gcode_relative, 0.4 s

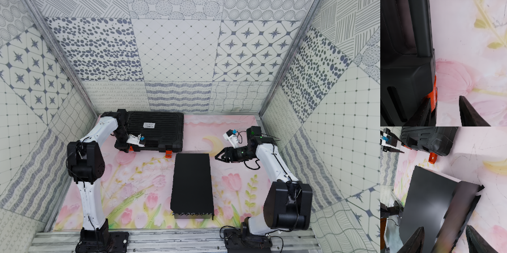R 306 -207 173, 19 72 -67, 32 -69 -65, 49. L 427 276 72, -3 -1 -100, -100 5 3, 34. Camera -89 -39 894, 63 -3 -78, -3 -100 2

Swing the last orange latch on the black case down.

T1 G91 G1 X0.0 Y0.0 Z0.0 A0.0 B0.0 C0.0 S50.3
T2 G91 G1 X-26.0 Y0.3 Z-3.6 A0.0 B0.0 C0.0 S34.1
